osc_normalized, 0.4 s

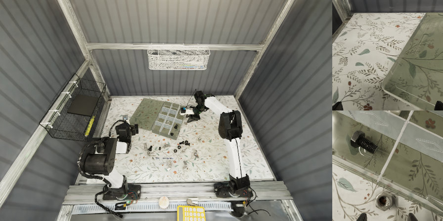R 460 -105 56, -3 49 -87, 100 9 2, 41. L 399 327 81, 89 19 -42, 16 -98 -9, 94. Camera -129 71 877, 63 -1 -77, -2 -100 0

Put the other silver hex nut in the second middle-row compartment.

[-0.025, 0.036, -0.087, 0.031, 0.020, 0.031, 0.13, 0.000, 0.000, 0.000, 0.000, 0.000, 0.000, -1.00]
